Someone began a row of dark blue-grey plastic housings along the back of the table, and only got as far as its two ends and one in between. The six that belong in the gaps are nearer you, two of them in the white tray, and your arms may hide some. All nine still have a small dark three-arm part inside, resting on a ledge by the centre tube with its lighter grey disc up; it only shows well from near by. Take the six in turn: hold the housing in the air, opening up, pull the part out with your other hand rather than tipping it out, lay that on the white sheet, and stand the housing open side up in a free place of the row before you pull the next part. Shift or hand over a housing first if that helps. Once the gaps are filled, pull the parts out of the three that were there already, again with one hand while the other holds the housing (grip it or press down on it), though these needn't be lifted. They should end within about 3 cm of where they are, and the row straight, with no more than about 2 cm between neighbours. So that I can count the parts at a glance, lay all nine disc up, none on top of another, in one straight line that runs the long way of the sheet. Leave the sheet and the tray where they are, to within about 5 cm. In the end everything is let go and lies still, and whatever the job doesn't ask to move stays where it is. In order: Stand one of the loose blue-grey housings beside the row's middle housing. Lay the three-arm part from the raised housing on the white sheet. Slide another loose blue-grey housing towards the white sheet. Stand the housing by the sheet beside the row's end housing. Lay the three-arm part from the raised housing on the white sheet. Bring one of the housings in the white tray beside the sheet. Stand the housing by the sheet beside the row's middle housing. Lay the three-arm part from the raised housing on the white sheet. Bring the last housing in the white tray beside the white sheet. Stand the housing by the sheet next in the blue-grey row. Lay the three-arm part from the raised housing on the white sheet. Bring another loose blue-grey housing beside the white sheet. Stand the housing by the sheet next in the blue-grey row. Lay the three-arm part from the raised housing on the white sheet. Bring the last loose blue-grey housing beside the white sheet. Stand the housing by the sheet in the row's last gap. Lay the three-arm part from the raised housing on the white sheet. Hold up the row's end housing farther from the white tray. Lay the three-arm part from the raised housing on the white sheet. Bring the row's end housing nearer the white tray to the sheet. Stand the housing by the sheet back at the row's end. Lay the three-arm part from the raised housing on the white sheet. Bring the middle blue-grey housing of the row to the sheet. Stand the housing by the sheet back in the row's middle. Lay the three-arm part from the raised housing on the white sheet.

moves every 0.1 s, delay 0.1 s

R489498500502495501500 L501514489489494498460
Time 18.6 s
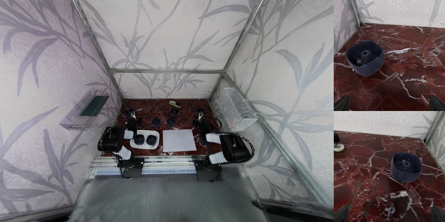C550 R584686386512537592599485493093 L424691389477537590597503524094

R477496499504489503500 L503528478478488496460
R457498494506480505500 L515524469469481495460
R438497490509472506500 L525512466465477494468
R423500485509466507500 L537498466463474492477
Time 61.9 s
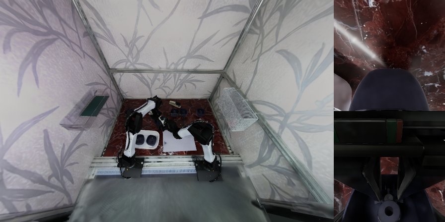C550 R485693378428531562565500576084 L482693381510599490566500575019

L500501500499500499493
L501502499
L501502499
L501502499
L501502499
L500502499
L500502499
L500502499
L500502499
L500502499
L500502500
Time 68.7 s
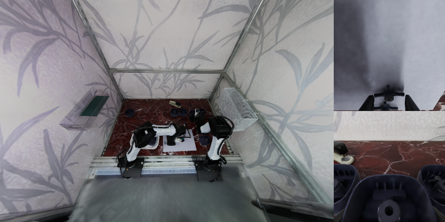C550 R578697408497531595600500504084 L510710332485599499505500400038

R500501503 L499492499
R499502505 L497486498499499500500
R499507511 L493472499500492498500
R498511515 L490460500501486496500
R498513519 L480449502502473492500
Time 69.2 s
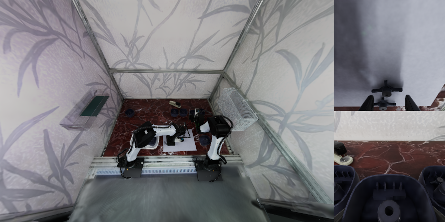C550 R578698410497532595600499504084 L509708332483599498508500400038

R498511520 L469446503503462489500
R499506520 L452457504503451488500
R499502519 L445468503503445488500
R500501515 L441482501504443489500
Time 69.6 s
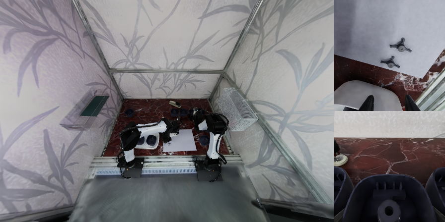C550 R577703417497532595600499503084 L494693333494600500549503413038

R500503511 L443491503506442489500
R500505505 L446497502506447491500
R499506502 L451500503507451493500
R499504500 L466499503506465494500
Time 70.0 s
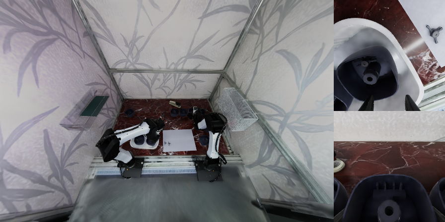C550 R577703420497531595600499503084 L475692332499600502585502447038

R499503500 L477498504505477495500
L490497506504488497500
L497498506503494498500
L500498505503497498500
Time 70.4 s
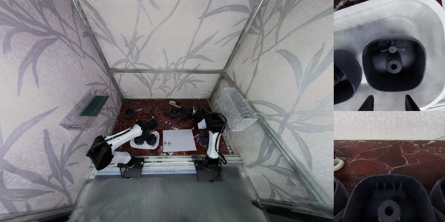C550 R577704420497531595600499503084 L467692331501600505595501469038

L500498505503498498500
L500498505502498498500
L501497505503498498500
L501497505
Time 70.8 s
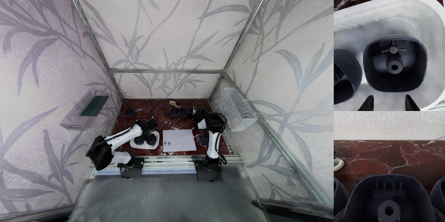C550 R577704420497531595600499503084 L467692331501600506596501470038

L501498503
L500499502
hold
hold
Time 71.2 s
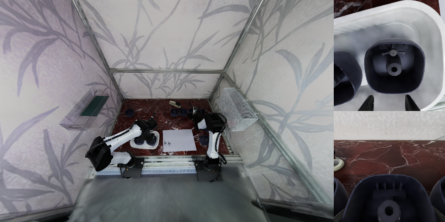C550 R577704420497531595600499503084 L467691332502600508596500471038

hold
hold
R499500500500500501514
R500500499500500501506
R500500499
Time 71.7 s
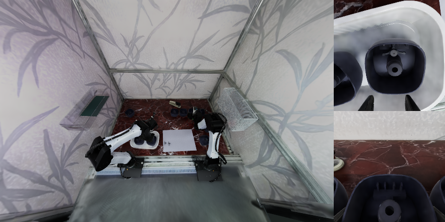C550 R577704420497531595600499503089 L467691332502600508596500471038

R500499500
R499496499 L504502503
R498493498 L508504506501501499500
R498489493502500500500 L511510510
R498485488 L514515513502501499500
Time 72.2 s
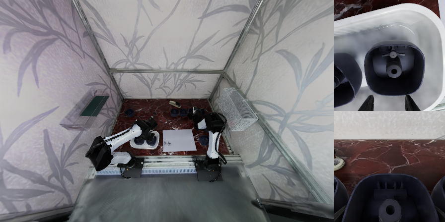C550 R577704420497532595600500504091 L468692333503600508596500472038

R500482478 L513520511
R501476472503501500500 L511523509
R500474470504501500500 L507522506500501500500
R500476469504500500500 L505520504
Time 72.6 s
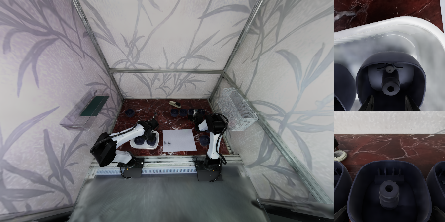C550 R578704412497534594600500504091 L470699336502600509596500472038

R499481475503500500500 L503515502499501500500
R499483480503500500500 L502513501
R498484490504500500500 L502509500
R498485494503500500500 L501507499499501501500
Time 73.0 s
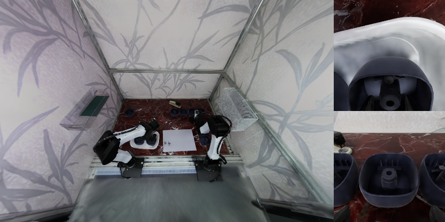C550 R578702406496534594600500504091 L470702336502600509596500472038

R497486497503500500500 L501505499
R497487497503500500500 L501504499
R497488496 L501504498
R498489496 L501504498
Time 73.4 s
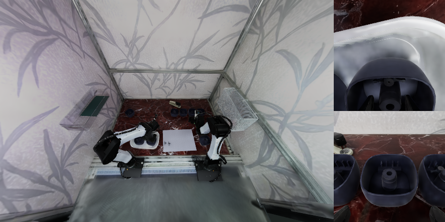C550 R578701406496534594600500504091 L470703336502600509596500472038

R499490497 L501504498
R500494499 L500503499
R501499499
hold
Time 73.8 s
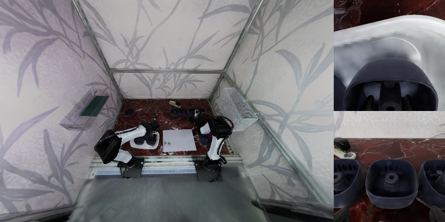C550 R577698405496532595600500505091 L470703336502600508596501472038

hold
hold
hold
hold
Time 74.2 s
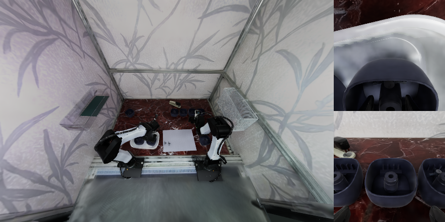C550 R577698405496532595600500504091 L470704336502600508596501472038

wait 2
R500500500500500500494 L500500500500500500494
R500501500500500500494 L500500500500500500494
R500501500500500500492 L500500500500500500487
R500501500500500500494 L500500500500500500487
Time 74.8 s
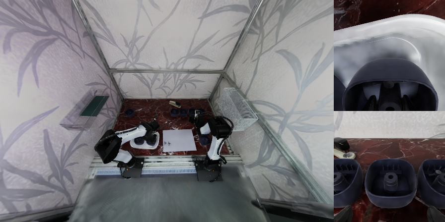C550 R577698405496531595600500504084 L470704336502600508596501472030

L500500500500500500487
L500500500500500500487
L500500500500500500494
L500500500499500500494
